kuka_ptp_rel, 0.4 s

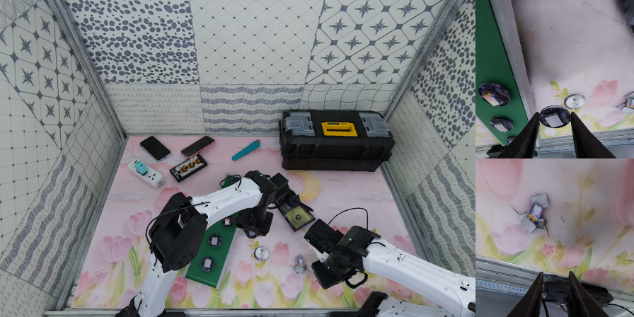R joints 42 64 38 -63 1 23, 113 -200 67, 0 0 -100, 34 -94 0, 34. L joints -50 120 98 -71 -2 -31, 257 9 73, -3 5 -100, -32 -95 -3, 43. Camera -111 59 887, 64 0 -77, 0 -100 0

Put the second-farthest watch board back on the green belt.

R: GRIP(34.3)
L: PTP_REL {A1 6.91, A2 2.97, A3 5.08, A4 -1.93, A5 0.32, A6 7.00}
L: GRIP(32.1)
